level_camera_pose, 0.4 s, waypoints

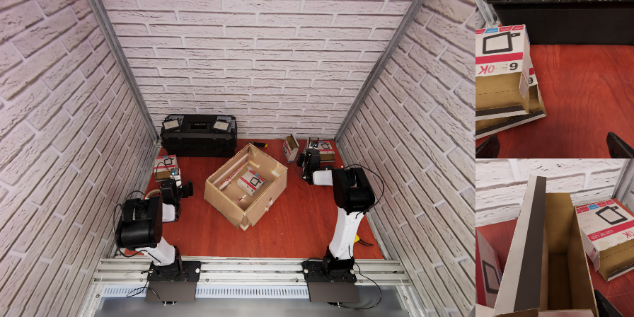R 400 812 672, 28 44 86, 95 -1 -30, 59. L -274 825 506, -8 47 88, 100 4 7, 93. Camera 893, 1 78 63, 100 -2 0
R600703418528544586595499470059 L431706376492547588600504507093

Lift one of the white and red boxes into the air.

R601703421526542587596499472058
